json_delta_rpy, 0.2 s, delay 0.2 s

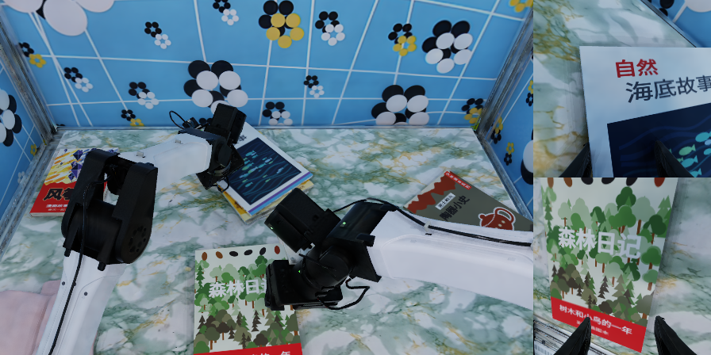R 209 -26 94, 14 32 -94, 20 -94 -29, 57. L 577 117 23, 60 9 -80, 50 -82 28, 56. Camera -101 12 716, 68 -1 -73, -1 -100 0

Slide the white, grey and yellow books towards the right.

{"right": {"grip": 0.60}, "left": {"position": {"x": 1.9, "y": -26.4, "z": -2.0}, "rotation": {"roll": 0.7, "pitch": -1.9, "yaw": -2.8}, "grip": 0.60}}
